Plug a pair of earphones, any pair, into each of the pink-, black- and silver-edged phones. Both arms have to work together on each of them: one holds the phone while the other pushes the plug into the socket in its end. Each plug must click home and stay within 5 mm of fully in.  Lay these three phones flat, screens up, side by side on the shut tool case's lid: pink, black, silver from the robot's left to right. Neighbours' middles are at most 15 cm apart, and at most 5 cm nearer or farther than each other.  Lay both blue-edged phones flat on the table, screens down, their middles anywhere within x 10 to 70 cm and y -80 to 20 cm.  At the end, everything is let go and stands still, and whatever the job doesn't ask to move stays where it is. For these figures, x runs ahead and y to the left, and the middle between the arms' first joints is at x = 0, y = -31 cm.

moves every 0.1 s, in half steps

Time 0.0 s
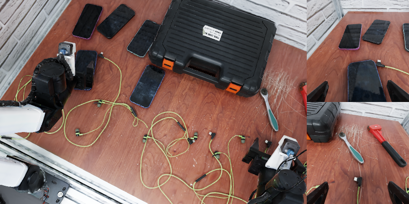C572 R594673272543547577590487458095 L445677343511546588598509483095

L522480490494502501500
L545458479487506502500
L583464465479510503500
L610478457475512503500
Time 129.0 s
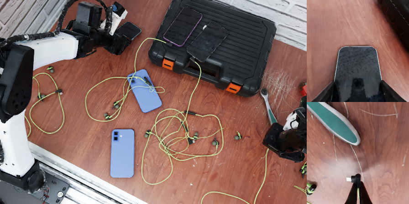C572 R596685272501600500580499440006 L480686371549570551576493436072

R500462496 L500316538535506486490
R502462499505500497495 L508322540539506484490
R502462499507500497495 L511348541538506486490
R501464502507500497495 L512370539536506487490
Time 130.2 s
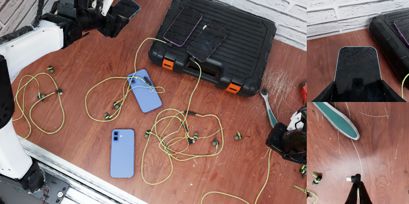C572 R596680272502600503580500440006 L479661376555559559574499433072

R501504502 L501506506
R500504500 L500516500
R500504500 L500516500
R500504500 L499518498
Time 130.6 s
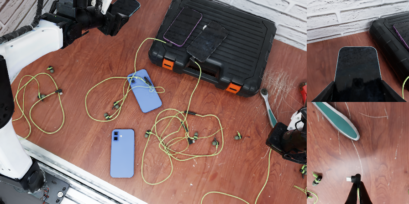C572 R596680272502600503580500440006 L480660376556557560574500433072

R500504500 L499518498
R500504500 L499518498
R500504500 L499518498
R500504500 L499518498
R500504500 L499516498
R500504500 L499512498
R499504498 L499506498
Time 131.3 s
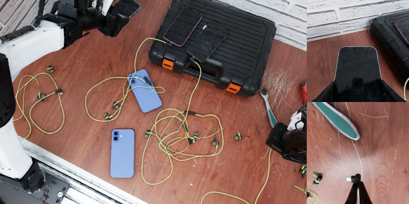C572 R596680272502600503580500440006 L480662376555558560574499433072

R499504498 L499504498
R499504498
R499504498
R499504498
R499504498 L514432487
L528362476
L566336453489502481490
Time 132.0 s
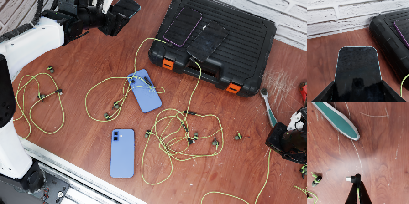C572 R596680272502600503580500440006 L481658376555561557574497433072

L597316434484504461490
L619344410473508444490
L627384400461512437490
L629410399454512431490
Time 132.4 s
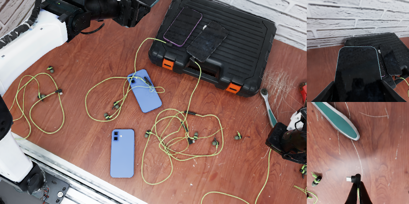C572 R596680272502600503580500440006 L500639365571551549567472432072

L633408402453510429490
R490486502502510513495 L636398405457510423490
R480470505502522523495 L638394404458510420490
R463436515508540545495 L639390405461510417490
